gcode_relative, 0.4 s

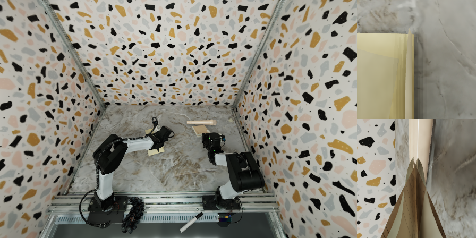R 394 -250 94, 90 15 -40, -40 -6 -92, 2. L 414 53 54, 74 9 -67, 25 -96 14, 1. Camera -126 -61 883, 64 -2 -77, -1 -100 1

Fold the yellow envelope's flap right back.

T1 G91 G1 X0.0 Y0.0 Z0.0 A0.0 B0.0 C0.0 S0.0
T2 G91 G1 X-9.9 Y-39.5 Z-0.7 A13.8 B3.8 C-3.0 S0.0
